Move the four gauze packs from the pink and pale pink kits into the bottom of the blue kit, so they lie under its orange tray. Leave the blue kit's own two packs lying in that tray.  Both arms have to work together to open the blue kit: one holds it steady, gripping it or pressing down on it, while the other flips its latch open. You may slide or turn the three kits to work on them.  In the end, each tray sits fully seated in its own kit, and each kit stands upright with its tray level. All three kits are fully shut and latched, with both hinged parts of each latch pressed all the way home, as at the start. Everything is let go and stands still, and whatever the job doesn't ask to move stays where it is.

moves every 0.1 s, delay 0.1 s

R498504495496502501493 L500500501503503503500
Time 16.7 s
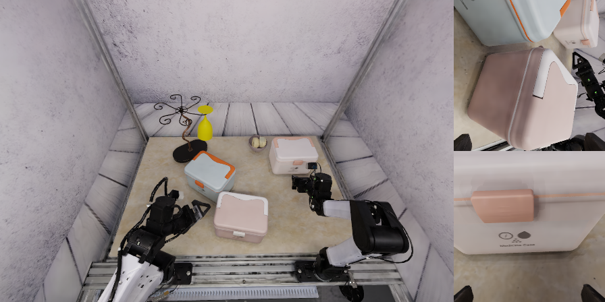C550 R596700385497549587600502502092 L479676325562557554557420518091

R496508491493504501493 L500500502506507506500
R481503489492504502479 L498500507508510510495
R470492490493504502483 L495500511510511512495
R469484493495503502491 L495496512511511512500
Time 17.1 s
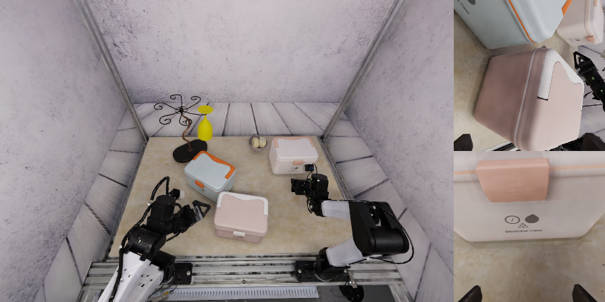C550 R589704381496557582600503503069 L477679327560560553564425513087

R471480496497504502482 L496491512512512511500
R472481495496504502482 L497489513512512511500
R468482494496503502491 L496490514511512511500
R478484496497503502500 L498491510509510509500
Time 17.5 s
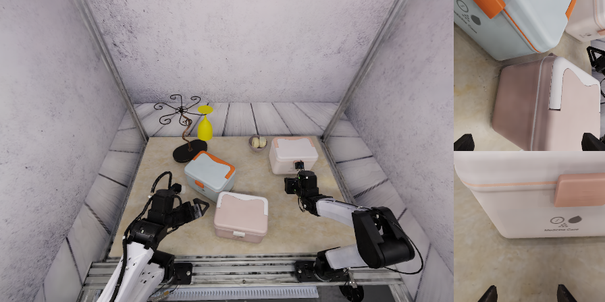C550 R576698380493560580600505505051 L475679331557564552574432502087

R478483496498503502483 L497491510510510509493
R475483496498503502483 L497491511510510509493
R467478496498502503490 L495491514510510510500
R473479498500502503500 L496492511509509508500
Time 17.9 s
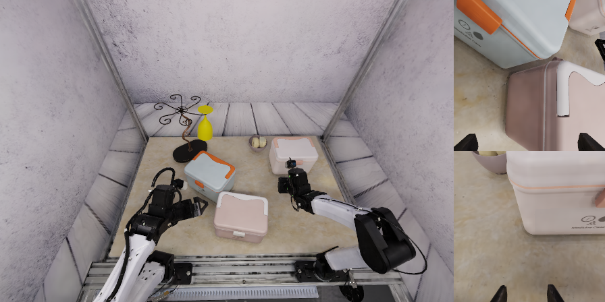C550 R566695378490562578599506508035 L474679334554566551580440493081

R476480497499503503483 L496491512509509509500
R474483496498503502483 L496491512510509509500
R466480496497501502491 L495490515510510511500
R473484498498502502500 L495492513509508509500
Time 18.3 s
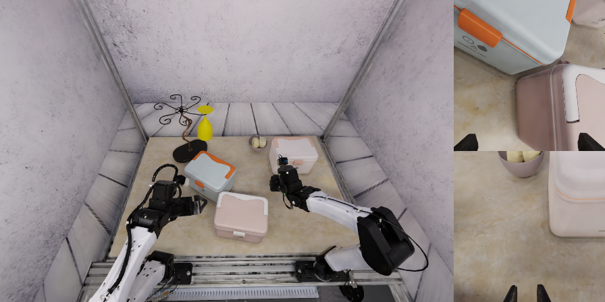C550 R554688377486563577599510510018 L472679337552569550584448484081

R475488497497502500489 L494491514509508510493
R474491495496501499489 L493492515510508510493
R466487495496499499500 L492491517511508511500
R474488496 L494491514510507509500
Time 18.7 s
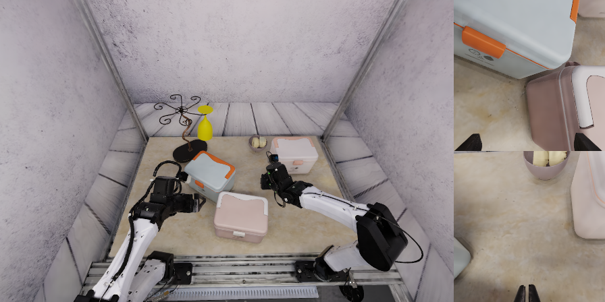C550 R543684375483565574598511514004 L471680341549572549587457476075

R475488496498499498496 L494490515510507510500
R474489495497497497500 L494489518511508511500
R466486496497495496500 L492489520512508512500
R474488497498496496500 L493490517510507509500
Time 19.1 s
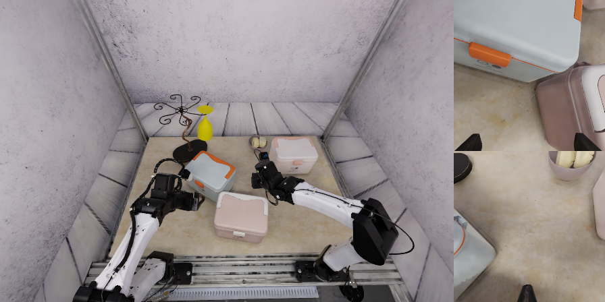C550 R532680373479567571598510519000 L469680344546574550589467467075

R474489496499495495500 L493490517510507509493
R473490494498494494500 L493490518511508510493
R465487494499492493500 L493489520512509511500
R473489496499494494500 L494489517510507509500
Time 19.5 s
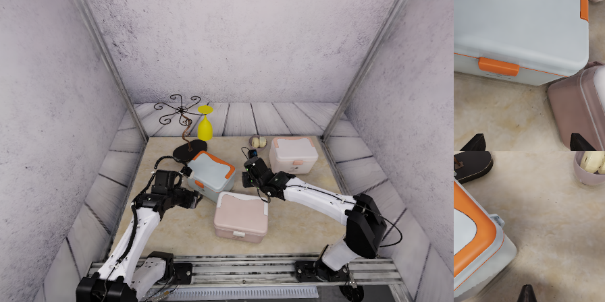C550 R520676372475568568596508527000 L467681347543575550588477459068

R475490496499494493500 L494489518510507510500
R477492496499494493500 L494490518510507510500
R474490496499493493500 L493490518510507510500
R476491494499493493500 L494490516510506508500
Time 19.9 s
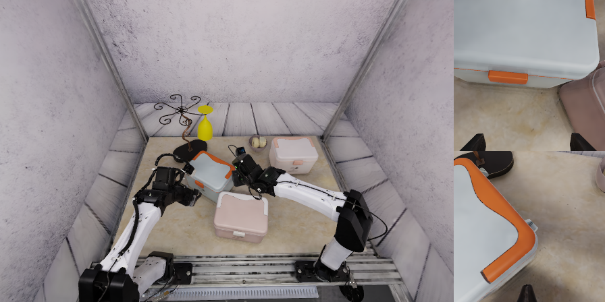C550 R510672370472570566594505535000 L466681350539576551587487453068

R484494496499495494500 L495489514509505506500
R489496497500496495500 L496489513508504505494
R491498497500497496500 L496490512506503504494
R490497498500497496500 L497490512506502503500
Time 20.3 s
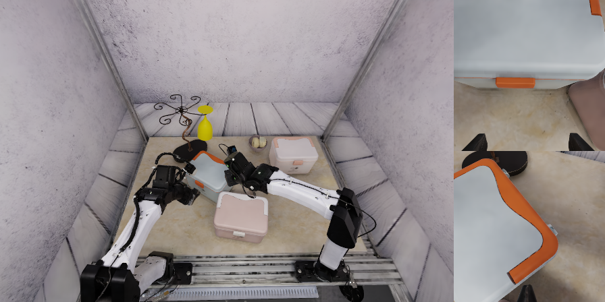C550 R505671369471571564592502539000 L465681352538577552585493448063

R490496499500497497500 L497490511505502503500
R491495499500498498500 L498490510505502502500
R492496499500498498500 L498489510505501502500
R491496498500498498500 L497490509505501502500
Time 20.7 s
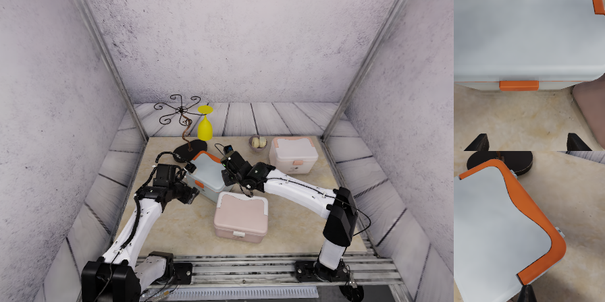C550 R502669369470572563591501541000 L464681353537577553585496447063

R492497498500498498500 L498490509505501502500
R495498499 L498490509505501501500
R497499499 L498490509504501501500
L499489508504500500500
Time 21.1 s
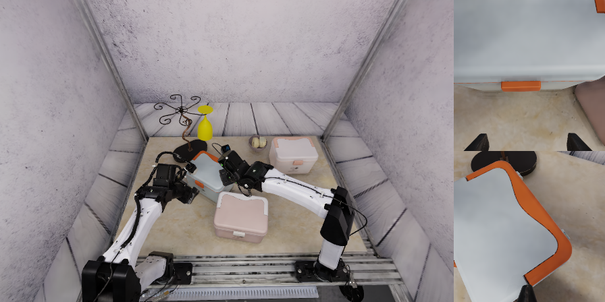C550 R501669369470572563591501542000 L464681354536577553584497446063

L499489508504500500500
R498499500 L499490507504500500500
R498499500 L499491506503500500500
L499494504
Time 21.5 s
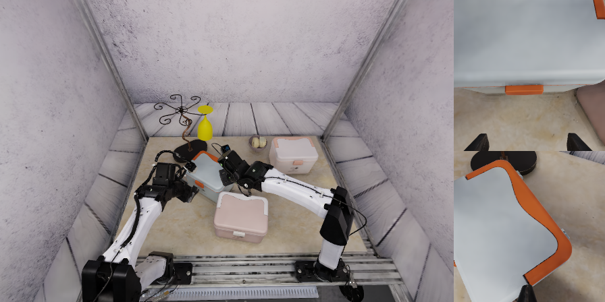C550 R501669369470572563590500543000 L464679355536576555584499446063

L500498502
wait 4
L500504502499499501500
L500507505498498502500
L504517511495497505500
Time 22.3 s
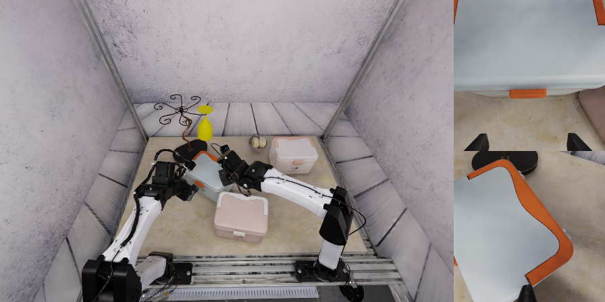C550 R500669368470572562590500543000 L463679356535576555585499447063

L508522515493497506500
L508518514494497505500
L506515513496497503500
L505511512498497502500
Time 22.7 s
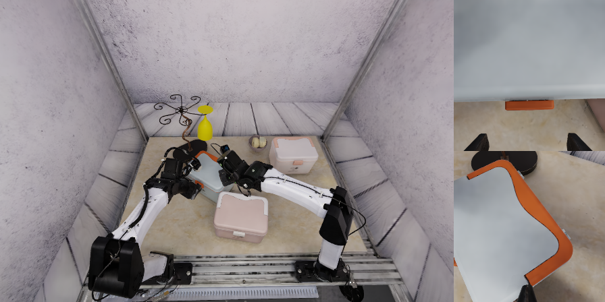C550 R500669368471572563590500543000 L465687360530582549585500447063

L507511512
L507509509
L505507507
L504506506
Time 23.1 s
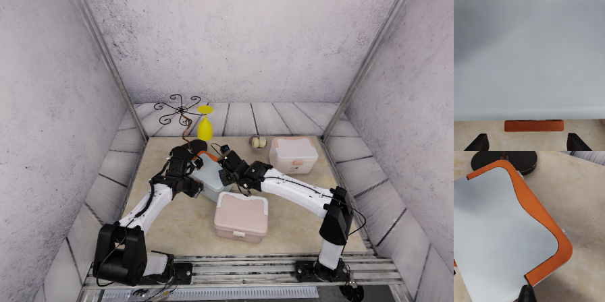C550 R500669368471572563590500543000 L467690363529583548585501448063

L505508505
L505510503
L504512500497499500500
L503513498496499500500
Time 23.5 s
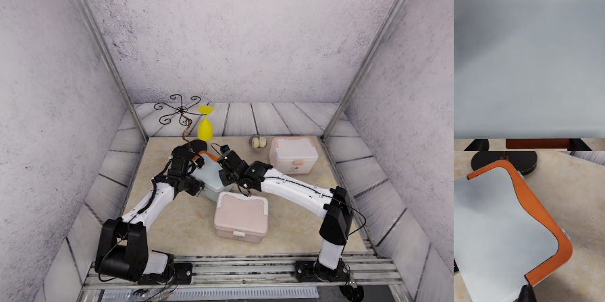C550 R500669368471572563590500543000 L468691365529582549585501448063

L503511498497499500500
L503508497
L503505497
L503505497499499499495
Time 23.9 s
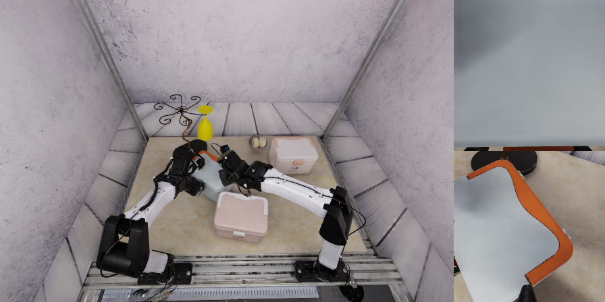C550 R500669368471572563590500543000 L468693366528583547585501448063

L503505497499499499495
L502505497499499499493
L502504497499499500493
L501503498499499500493
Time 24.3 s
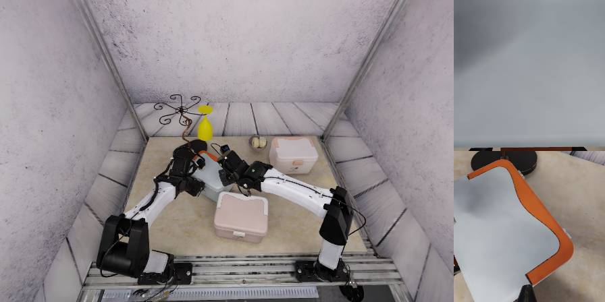C550 R500669368471572563590500543000 L468693365529583548586500448054

L500502498499499500493
L499502499499499500493
L499502499499500500493
L498501499499500501493
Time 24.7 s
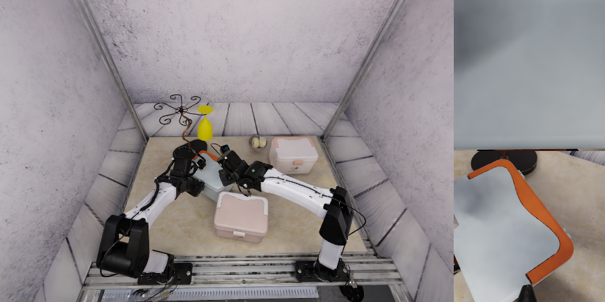C550 R500669368471572563590500543000 L469694365529583547586499448044

L498501499499500501493
L498501499499500501493
L499501499500500501495
L499501499499500501495
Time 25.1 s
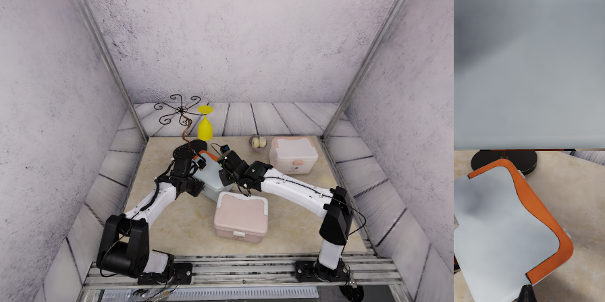C550 R500669368471572563590500543000 L469694365529583547586499448043

L499501499500500500507
hold
hold
hold
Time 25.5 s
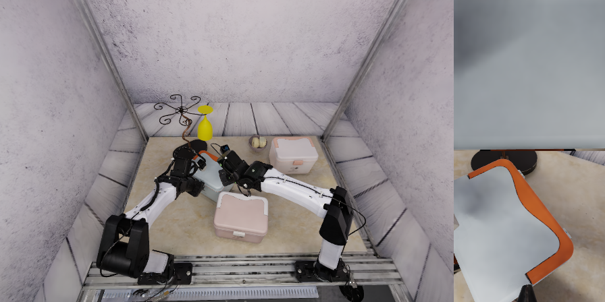C550 R500669368471572563590500543000 L469694365529583547586499448043

hold
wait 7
L498501505499503501500
L497501511499506501500
L501501516499508501500
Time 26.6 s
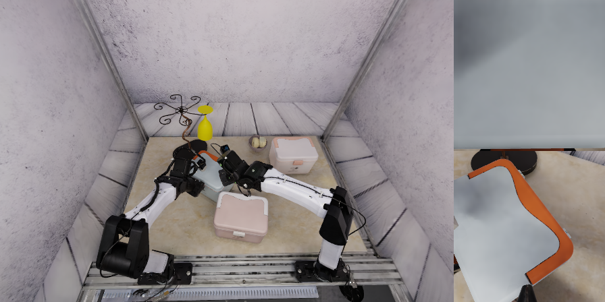C550 R500669368471572563590500543000 L469694366530583547585499447043

L507501517499509501500
L510501514499509500500
L512501507499508500500
L513501501499507500500
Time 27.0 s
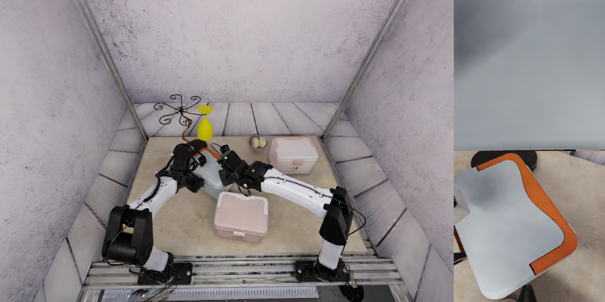C550 R500669368471572563590500543000 L469694370532583546582500443043

L514501498499507500500
L515501497499507500500
L518501496499507500500
L518501496499507500500
L516501496498507500500
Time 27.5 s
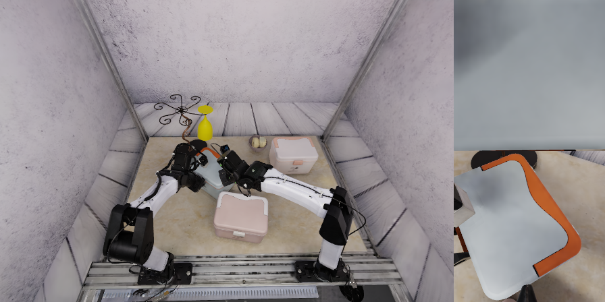C550 R500669368471572563590500543000 L471694370533583545581500441043

L512501497498506500500
L511501497498505500500
L511501497498505500500
L511501497498505500500
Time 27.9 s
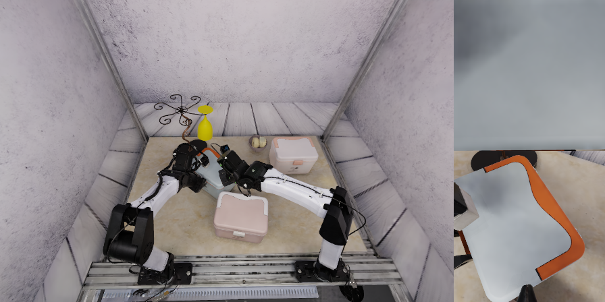C550 R500669368471572563590500543000 L472694370533583545580500441043

L509501497498505500500
L507501497498504500500
L506501497499504500500
L505501496499503499500
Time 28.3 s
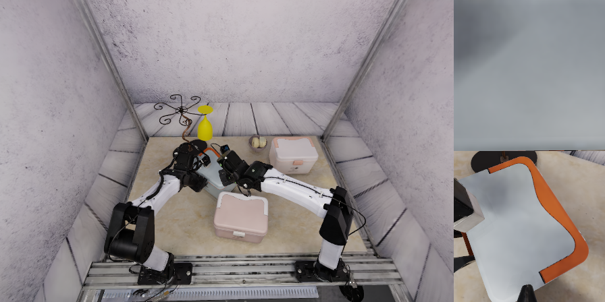C550 R500669368471572563590500543000 L473694370533583544579501439043

L505501497499503499500
L504501497
L503501497
L502501497
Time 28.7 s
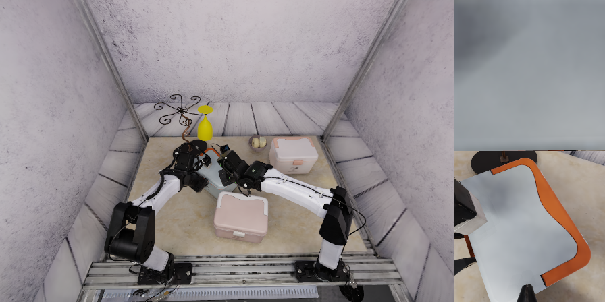C550 R500669368471572563590500543000 L474694370534583543578500438043

L501501498
hold
R497502502501499501500
R495505503502498502500
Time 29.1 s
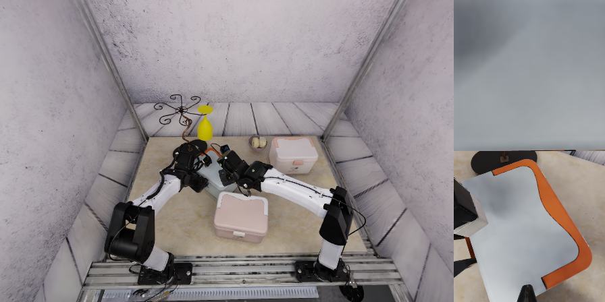C550 R500668369470572563590500543000 L474694370535583543578500437043

R493516506502497502500
R494526506501496500500
R495529506500496500500
R494527505499496500500
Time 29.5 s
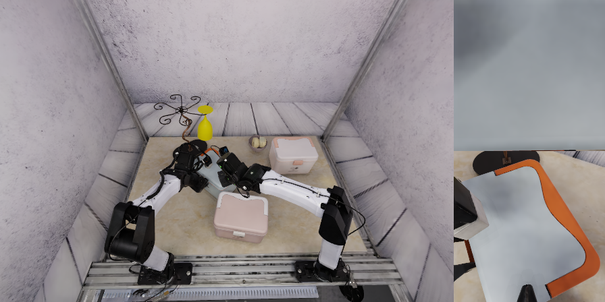C550 R499674369469571563589499545000 L474694370535583543578500437043

R496521504499497501500
R498515504
R500514502
R500514501
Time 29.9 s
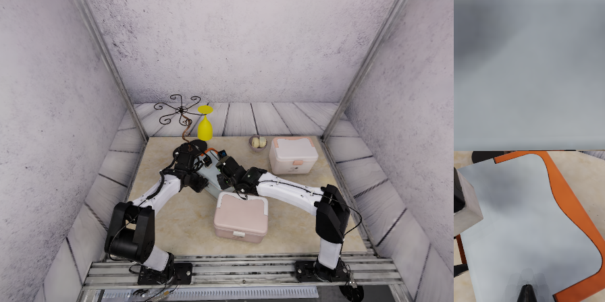C550 R498678370468571563589499546000 L474694370535583543578500437043

R501516501
R501514500
R502514500
R502514500498499499500
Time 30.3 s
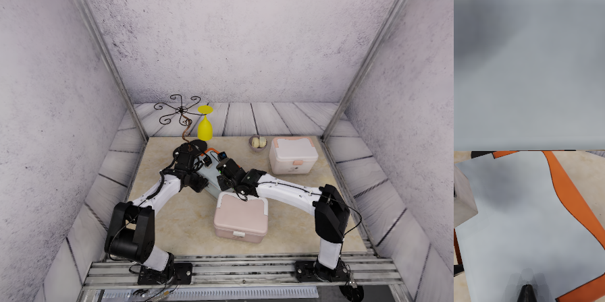C550 R498681370468570563589499546000 L474694370535583543578500437043

R503513500
R503511500
R503511499
R503511499
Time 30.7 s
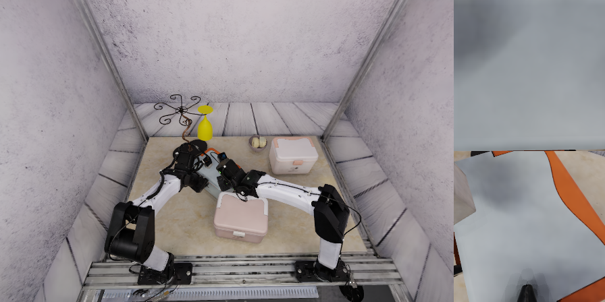C550 R497681370467570563589499546000 L474694370535583543578500437043

R503511499
R503511499
R503511499
R504511499497499499500
R504510498497499498500
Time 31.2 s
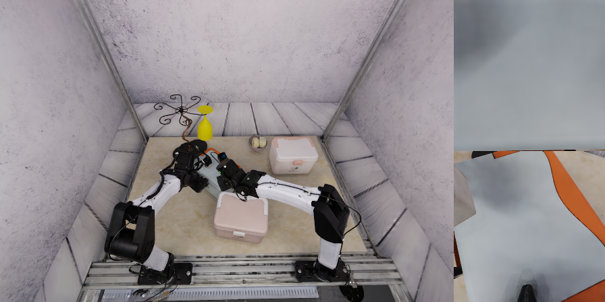C550 R497681371466569564589500547000 L474694370535583543577500437043

R505510497497499497500
R505510496497499497500
R505510496497500497500
R505510496497500497500 L497503493495499503500
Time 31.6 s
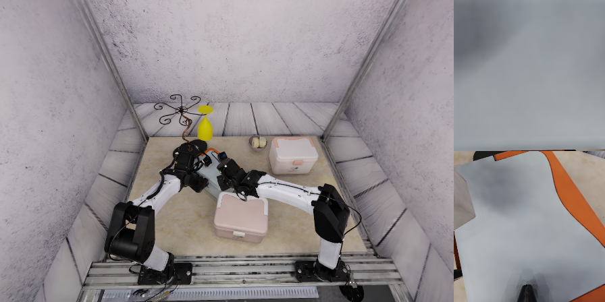C550 R497681371465569564588501547000 L474694370535583543577500437043

R506510496497500497500 L493507488491499507500
R505510496497500497500 L491506485485499512500
R506510496497500496500 L489505482479499517500
R506510495497500496500 L487504479476498520500
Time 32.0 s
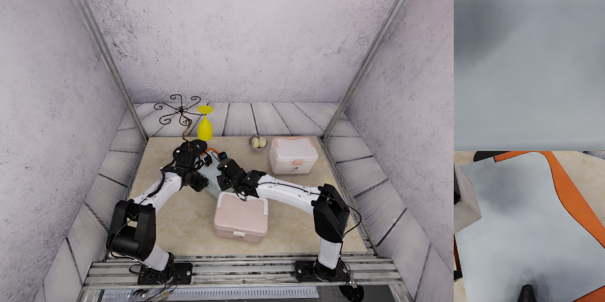C550 R497681371465569564588501547000 L474694370528590534577499437043

R506510495497500496500 L485502476474498522500
R506510496497500496500 L485498477475498522500
R506509496497500496500 L486495479475499522500
R505509496497500496500 L491491487481499518500
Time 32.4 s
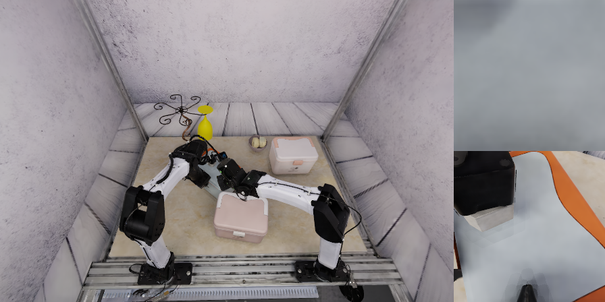C550 R497681371465569564588501547000 L473693369512598514577499436043

R506509496497500496500 L496488495486499514500
R506509496497500496500 L496489496492499509500
R506509496497500496500 L497490497496499505500
R506509496497500496500 L501490502503500500500
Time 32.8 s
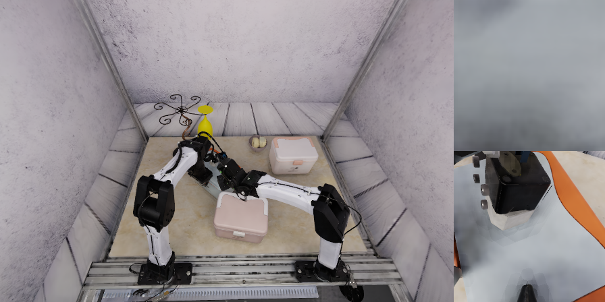C550 R497681371465569564588501547000 L473692368505600504577499436043

R505509496497500496500 L504490508507500497500
R506509496497500496500 L505489510512500492500
R506509496497500496500 L507487512518500487500
R506509496497500496500 L507486511522500484500
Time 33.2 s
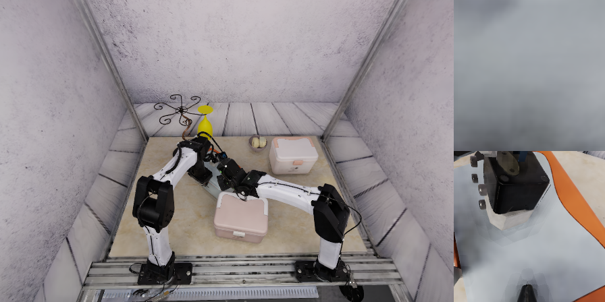C550 R497681371465569564588501547000 L473693368509599509577499436043

R506509496497500496500 L507484511523501483500
R505509496497500496500 L506482511523501483500
R505509496497500496500 L505481511523501483500
R505509496497500496500 L506482511523501483500
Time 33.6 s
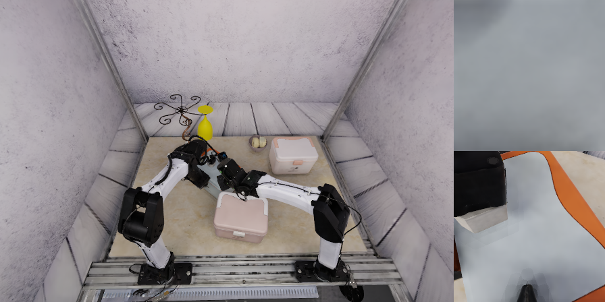C550 R497681371465569564588501547000 L473693368523594526577499436043

R505509496497500496500 L506482510523501483500
R505509496497500496500 L506484510523502484500
R506509496497500496500 L507486510522502484500
R506509496497500496500 L507485510522502484500
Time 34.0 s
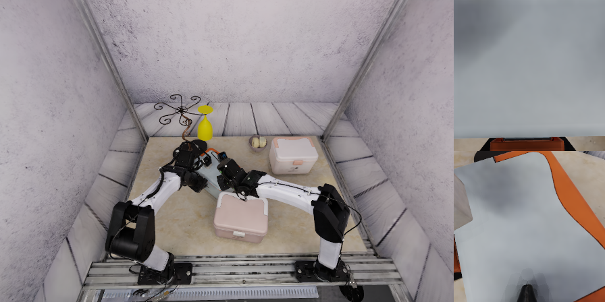C550 R497681371465569564588501547000 L473693368535584542578499437043

R506509496497500496500 L507484510523502484500
R506509496497501496500 L506482508523502483500
R506509496497501496500 L506479508524502482500
R506509496497501496500 L505476508525502482500
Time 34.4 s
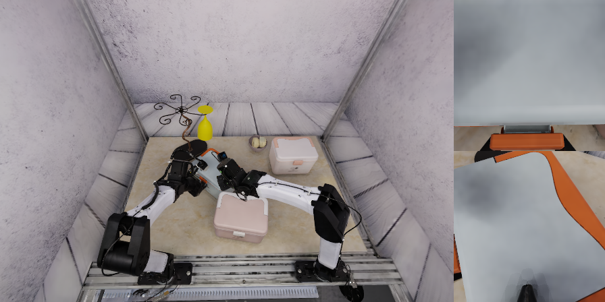C550 R497681371465569563588501547000 L473693368546569556577500437043

R506509496497500496500 L505474508526502482500
R506510496497500496500 L504471507527502482500
R505510496497500496500 L503469507529502482500
R506509496497500496500 L502472505528502482500
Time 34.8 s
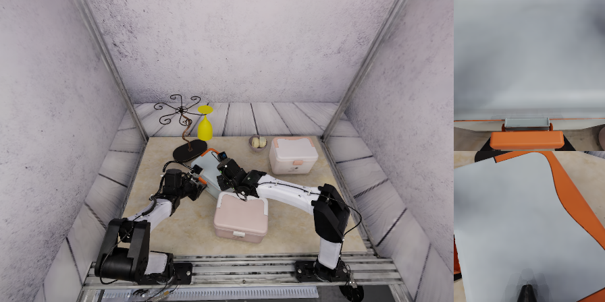C550 R497681371465569563588501547000 L473693368555549567577500437043

R506509496497501496500 L502475503527501482500
R506509496497501496500 L502482503521501487500
R506509496497501496500 L501485502515501491500
R506510496497500496500 L500489501509500495500
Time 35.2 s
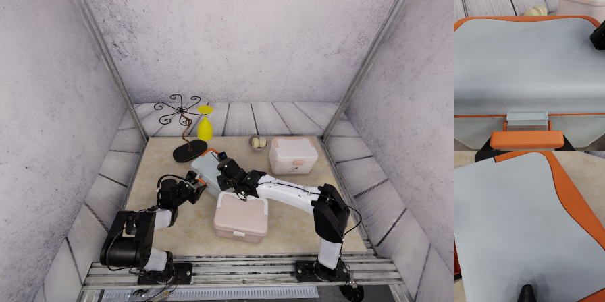C550 R497681371465569563588501547000 L473693368560530574577500437043

R506510496497500496500 L500491500506500497500
R506510496497500496500 L500494499505500497500
R506510496497500496500 L499497498504500497500
R506509496497501496500 L499500497503500498500
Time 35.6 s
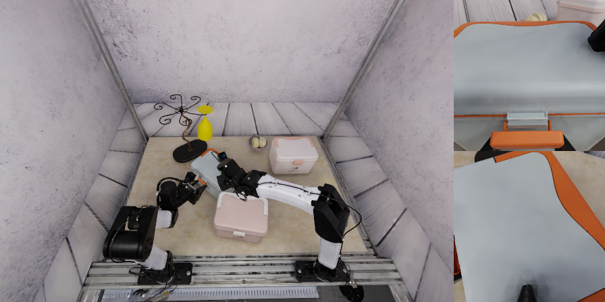C550 R497681371465569563588501547000 L473693368561527574577500437043

R506510496497501496500 L499502497
R506509496497501496500 L499502497
R506509496497500496500 L499502497
R506509496497500496500 L499502497
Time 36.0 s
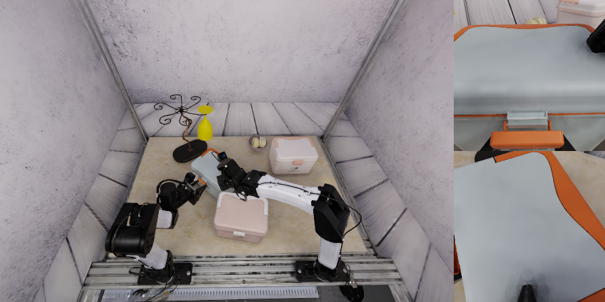C550 R497681371465569563588501547000 L473693368562525575577500437043

R506509496497500496500 L499501497
R506509496497501496500 L499502497
R506509496497501496500 L499502497
R506509496497501496500 L499502497
R506510496497500496500 L499502497
R508507494496500495500 L499502497499500500516
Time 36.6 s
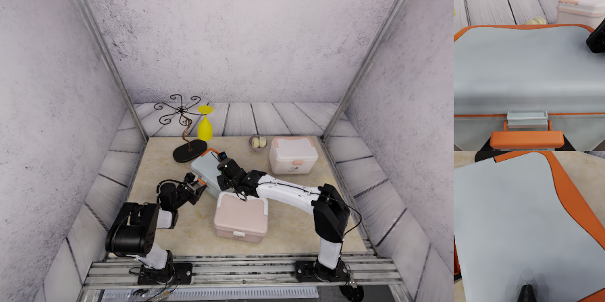C550 R497681371465569563588501547000 L473693368562525575577500437043

R510504492495500493500 L499502497499500500516
R512489493496501494514 L498503495497499500510
R513474495497501495506 L495499497497498501500
R511473496498501497500 L494495500499497501500
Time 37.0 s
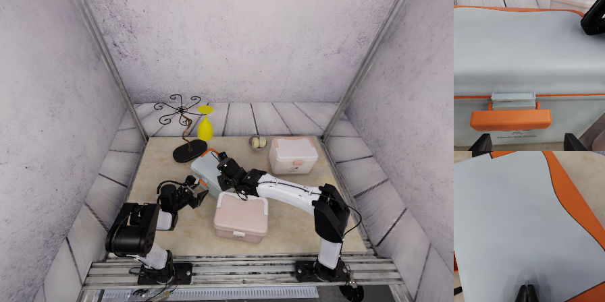C550 R499681370469573561588499547008 L474699363565532569574491434058

R519470497501503501500 L490485502502496503500
R529466500504505504507 L486480502503495504500
R540462501506507506507 L483477501502494505500
R531462502507506506500 L485480503503495505500
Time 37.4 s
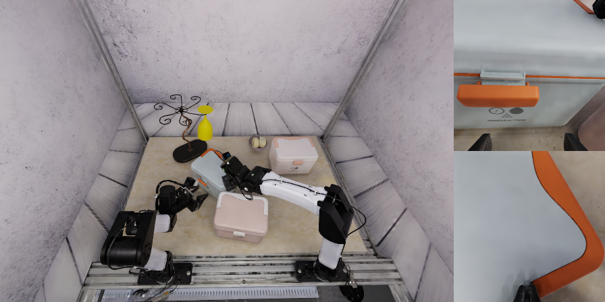C550 R509681369475577558590496544009 L473697359565536567575488434058

R527460504509505508507 L488485506500495508500
R527460504510505508507 L489487510499496511500
R534461504510506508500 L489482513499495513500
R526458508511506509500 L489480515501495513500
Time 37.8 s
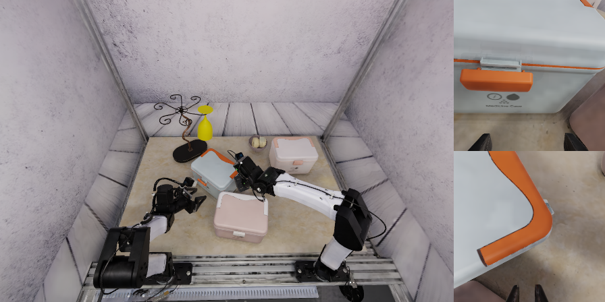C550 R522681368479578559592495539015 L471697357564544563575485435058

R526457508511506509508 L489482515500495514500
R528460506511505508508 L490482515499495515500
R535462505511506507500 L490479516499495516500
R526462506511504508500 L490479516502495515500
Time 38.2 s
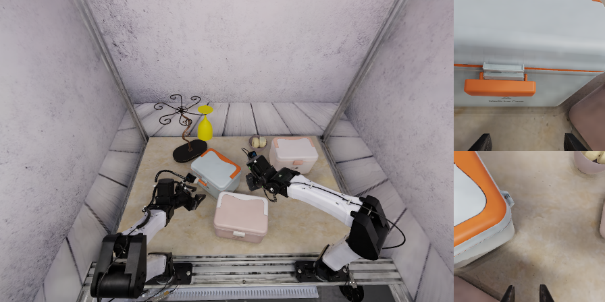C550 R534678368483577561594495532022 L471695357560555558575485436058

R525462506511504508507 L489479515501496515500
R527464505511504507507 L489480515500496516500
R534465505511505507500 L490477517500496516500
R526464506511504507500 L491481516501496514500
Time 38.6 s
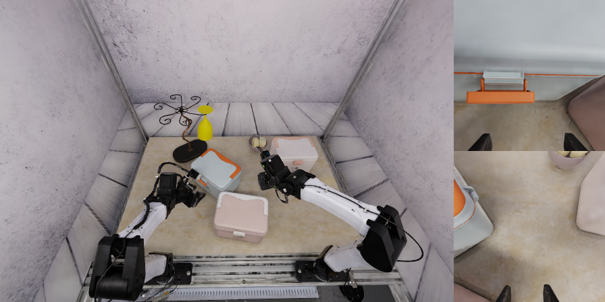C550 R546676368486576563596496526029 L471692358555565553576487436058

R526464505511504506508 L490485514499496515500
R528466504511504505508 L489486513498496516500
R536468503510504505505 L490482516498497517500
R528468504510503505500 L490482516501497515500
